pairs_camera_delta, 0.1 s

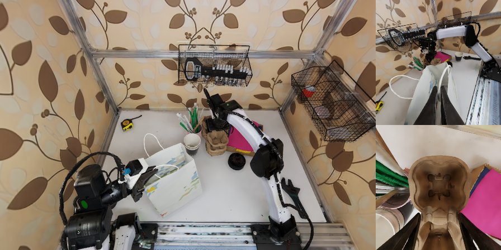R 145 20 951, -6 35 94, 98 -16 13, 67. L -111 147 572, 75 -33 57, 60 71 -38, 4. Camera 893, 0 -63 -77

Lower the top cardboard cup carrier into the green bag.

R: position x=+30 y=-23 z=-68 rotation rx=+3.9 ry=-2.7 rz=-1.6 grip=-10 | L: position x=+35 y=+24 z=-24 rotation rx=+6.6 ry=+9.8 rz=+16.3 grip=-4
